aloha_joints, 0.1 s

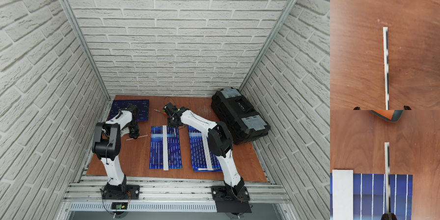R joints 42 128 110 -54 14 34, 409 -2 80, 37 2 -93, 8 -100 1, 2. L joints -5 109 76 -58 0 -109, 338 271 47, -2 0 -100, 97 24 -2, 41. Camera -122 63 878, 64 0 -77, 1 -100 0
[-0.090, 1.900, 1.329, -1.019, -0.001, -1.910, 0.44, 0.726, 2.231, 1.912, -0.940, 0.237, 0.594, 0.03]

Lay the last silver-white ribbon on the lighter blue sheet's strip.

[-0.080, 1.918, 1.323, -0.993, -0.001, -1.927, 0.45, 0.833, 2.302, 1.959, -0.945, 0.295, 0.748, 0.00]
